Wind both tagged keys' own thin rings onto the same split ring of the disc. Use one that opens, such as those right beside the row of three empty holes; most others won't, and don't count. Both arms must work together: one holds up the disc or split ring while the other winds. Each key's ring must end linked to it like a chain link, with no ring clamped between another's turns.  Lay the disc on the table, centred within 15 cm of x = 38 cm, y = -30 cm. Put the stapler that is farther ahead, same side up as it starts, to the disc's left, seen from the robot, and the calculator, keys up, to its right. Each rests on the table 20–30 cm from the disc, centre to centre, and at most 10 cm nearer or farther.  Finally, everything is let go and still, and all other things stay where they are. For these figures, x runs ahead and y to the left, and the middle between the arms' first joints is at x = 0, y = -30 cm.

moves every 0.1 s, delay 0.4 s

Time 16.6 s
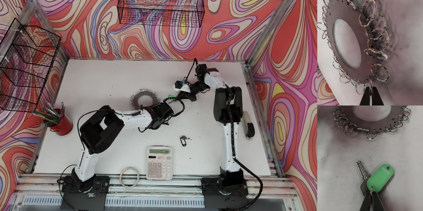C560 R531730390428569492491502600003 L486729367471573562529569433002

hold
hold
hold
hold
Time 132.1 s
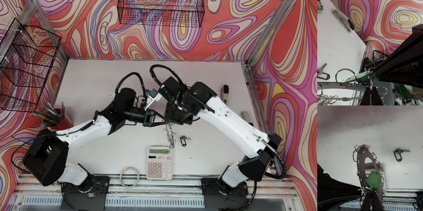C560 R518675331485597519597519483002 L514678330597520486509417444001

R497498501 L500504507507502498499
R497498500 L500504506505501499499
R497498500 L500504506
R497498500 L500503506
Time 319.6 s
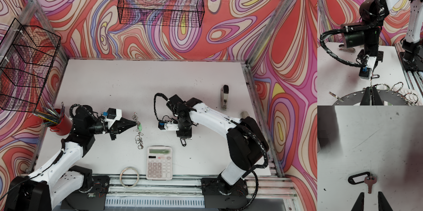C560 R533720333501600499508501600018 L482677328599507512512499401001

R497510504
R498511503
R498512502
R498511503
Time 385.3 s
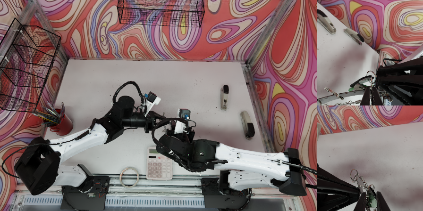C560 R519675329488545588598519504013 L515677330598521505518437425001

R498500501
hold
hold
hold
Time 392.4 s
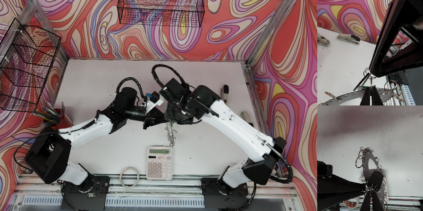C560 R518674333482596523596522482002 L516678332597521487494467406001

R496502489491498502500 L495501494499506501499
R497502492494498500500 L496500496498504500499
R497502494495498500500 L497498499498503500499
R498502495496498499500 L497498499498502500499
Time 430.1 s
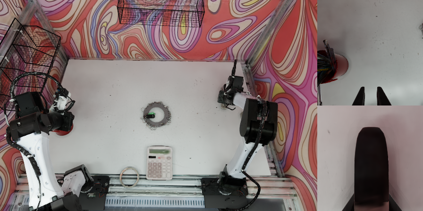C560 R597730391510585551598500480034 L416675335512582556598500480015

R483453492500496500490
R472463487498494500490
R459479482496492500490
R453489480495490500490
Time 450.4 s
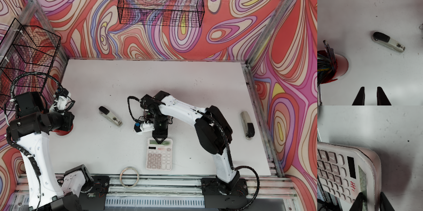C560 R507718324496593464508536593021 L416675335512582556598500479015

R535481496489516500490
R536480497490517501490
R536479497490518502490
R531480496490516503490
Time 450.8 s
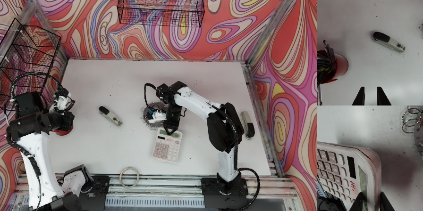C560 R518714333490593466524535590021 L416675335512582556598500479015

R531481497490517503490
R531482497490517503490
R527482494490516504490
R528483495490517504490
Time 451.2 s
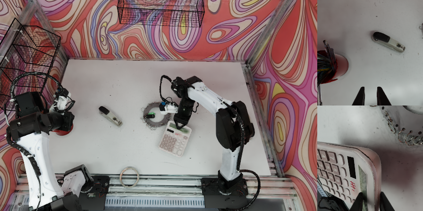C560 R532713341484594469543535583021 L416675335512582556598500479015

R528484496490518505490
R523484494491516505490
R523486497491517506490
R523489500492518506490
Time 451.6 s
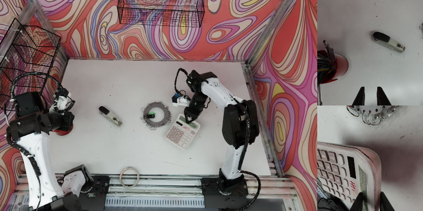C560 R542713347480594471555535576021 L416675335512582556598500479015

R517489499492516507490
R518491503493517507490
R518494507493519508490
R512496505493516508490
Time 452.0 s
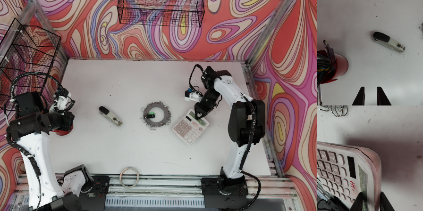C560 R555713352475594475570535563021 L416675335512582556598500479015

R514497507493518509490
R515497509494520510490
R509495506495516510490
R508497507495517510490
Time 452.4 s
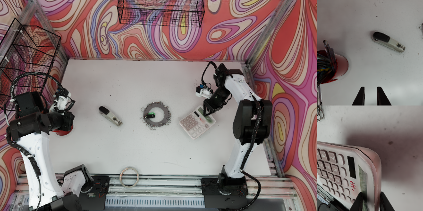C560 R564713356472594480579534551021 L416675335512582556598500479015

R507500507495516510490
R499499504495512511490
R495504501496510511490
R492506499496509511490
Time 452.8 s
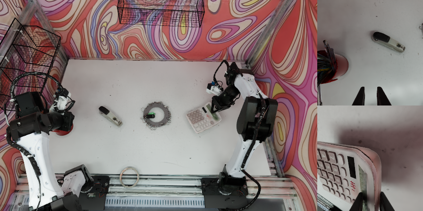C560 R574715361470594485587534536021 L416675335512582556598500479015

R489505497496507511490
R487508493495505511490
R484510489494503512490
R483509488494502512490
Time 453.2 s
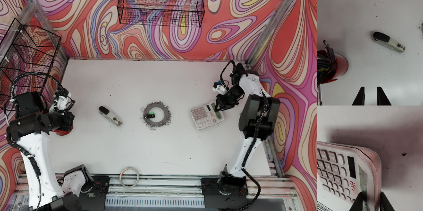C560 R580718365469594489591533526021 L416675335512582556598500479015

R483507488494502512490
R484503488494502511490
R485504489495502510490
R486507489494501510490
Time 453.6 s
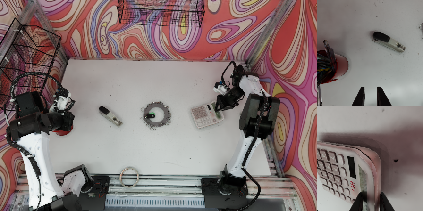C560 R581722366468594491591533524021 L416675335512582556598500479015

R486509489494501509490
R488509489494501508490
R489508488495501508490
R490506488495501507490
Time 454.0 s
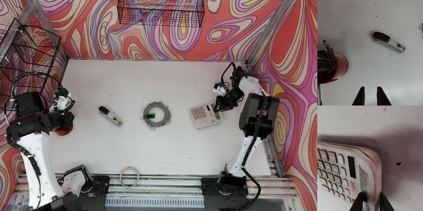C560 R580724366466593492591535523021 L416675335512582556598500479015

R490505488494501507490
R490504489494500506490
R491503489494500506490
R491503489494500506490
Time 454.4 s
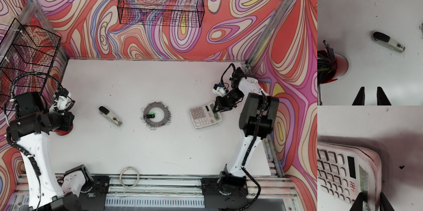C560 R579725366464593492590537522020 L416675335512582556598500479015

R492503489495500505490
R492502489495500505490
R493502490495500504490
R495502491495500503490
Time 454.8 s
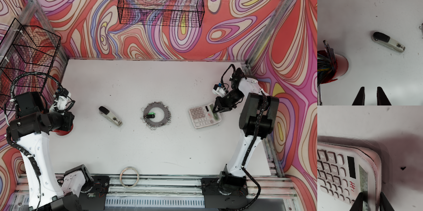C560 R579725366463592492590538522020 L416675335512582556598500479015

R496502492496500502490
R498502494497500501490
R499502495
R501501497
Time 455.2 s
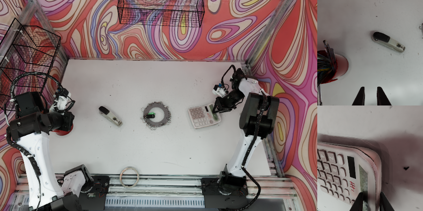C560 R578726365460591491589541520020 L416675335512582556598500479015

R501502498
R501502498
R502501498
R502501498
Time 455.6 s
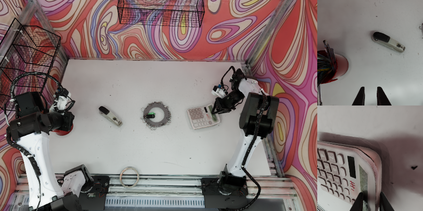C560 R577726364457590489588544519020 L416675335512582556598500479015

R501501498
R501501498
R501501498
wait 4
R501502498
R501503499
R501503498499499499540
R501503499499499499540
R501502500500500499531
R500500500500500500500
hold
hold
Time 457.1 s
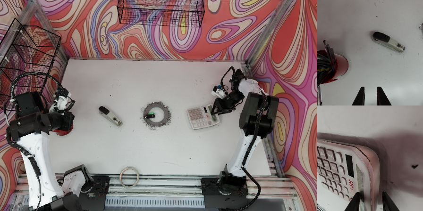C560 R577728362458590485588544518057 L416675335512582556598500479015

hold
R504486502
R507473503
R510459504502500498500
R511448511508501497500
R509440510513502493500
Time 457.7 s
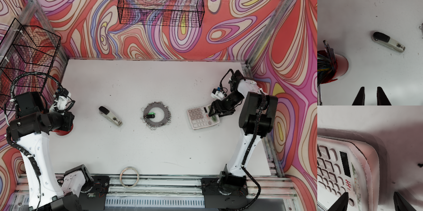C560 R577728361458589484588544518060 L416675335512582556598500479015

R508434507517503490500
R507428506522504486500
R506428504524504483500
R503433500524504482500
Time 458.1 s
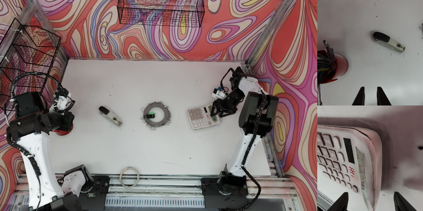C560 R579722359462590478589542516060 L416675335512582556598500479015

R503437499523505481500
R504453503518505487500
R505467508514505492500
R505479510511504497500
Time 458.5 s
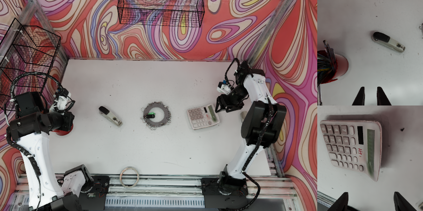C560 R581707357475596490594526519060 L416675335512582556598500479015

R503482512511503499500
R501481512511502500500
R500481512511502501500
R500481512511501501500
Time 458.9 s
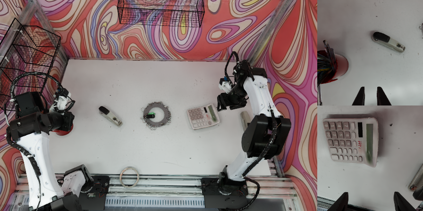C560 R581697355489599499597511520060 L416675335512582556598500479015

R500483512510501501500
R499487510508500501500
R499493508505500501500
R499498504
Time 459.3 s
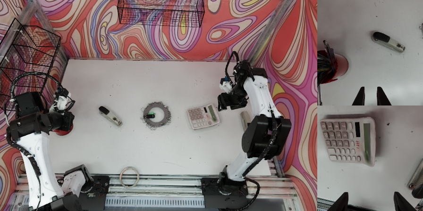C560 R581696355490600501598509518060 L416675335512582556598500479015

R499500502
hold
hold
hold
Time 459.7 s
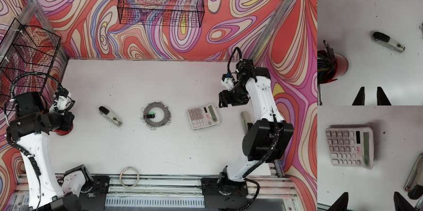C560 R581693357490599508598508519060 L416675335512582556598500479015

hold
hold
hold
hold
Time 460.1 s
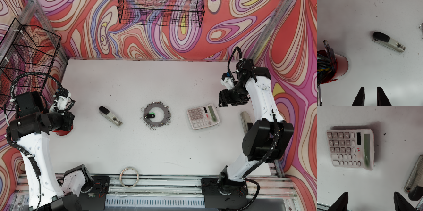C560 R581693358490599509598508519060 L416675335512582556598500479015

hold
hold
hold
hold
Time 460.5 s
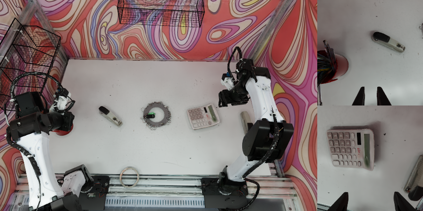C560 R581693358490599509598508519060 L416675335512582556598500479015

hold
hold
hold
hold
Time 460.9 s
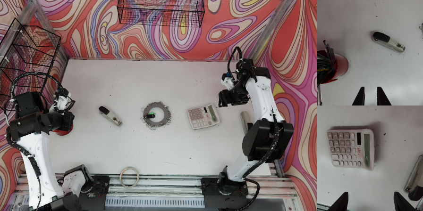C560 R581693358490599509598508519060 L416675335512582556598500479015

done
